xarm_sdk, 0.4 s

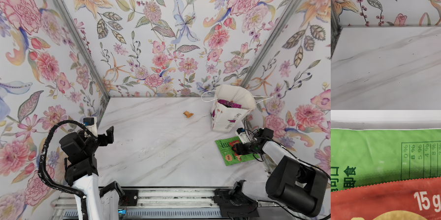R 255 -402 41, 38 11 -92, 22 -97 -2, 68. L 267 375 259, 94 0 -34, 0 -100 0, 94. Camera -61 59 799, 64 0 -77, 0 -100 0
right.set_servo_cartesian([254.8, -402.3, 40.5, -178.6, -23.3, 12.3])
right.set_gripper_position(611)
left.set_servo_cartesian([267.4, 374.7, 259.2, 179.9, -70.1, 0.2])
left.set_gripper_position(850)

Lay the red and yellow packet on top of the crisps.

right.set_servo_cartesian([258.5, -406.5, 41.4, -179.1, -23.9, 12.1])
right.set_gripper_position(591)
left.set_servo_cartesian([267.4, 374.6, 259.2, 179.8, -70.1, 0.1])
